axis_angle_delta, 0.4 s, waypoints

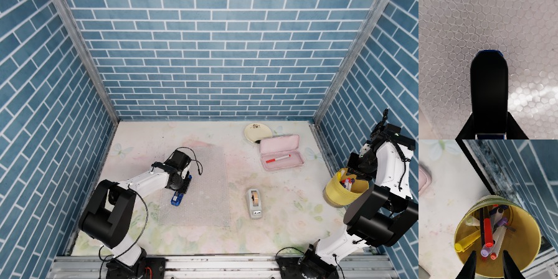R 278 -498 185, 15 -11 -98, -54 -84 1, 29. L 310 168 38, 30 -10 -95, -35 -94 -1, 34. Camera -131 50 887, 64 0 -77, 0 -100 0

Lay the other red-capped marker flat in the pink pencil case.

right position: 0.5 -0.3 -2.6; rotation: 0.46 -0.82 0.34 0.4; gripper: 2.9
left position: 0.0 0.0 0.0; rotation: -0.29 -0.42 -0.86 0.1; gripper: 0.6
